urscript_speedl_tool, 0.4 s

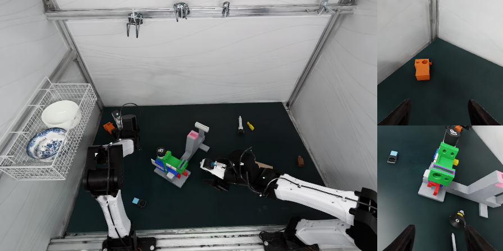R 76 722 360, -71 59 39, 31 -23 92, 63. L -337 763 635, -52 43 74, 80 -5 59, 75. Camera 875, 0 77 64, 100 1 0

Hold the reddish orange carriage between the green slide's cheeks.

speedl(in_tool([0.002, 0.002, 0.000, -0.01, 0.01, -0.01]), a=5) # right
rq_move(74) # right
speedl(in_tool([-0.053, -0.044, 0.093, 0.14, 0.01, 0.00]), a=5) # left
rq_move(41) # left
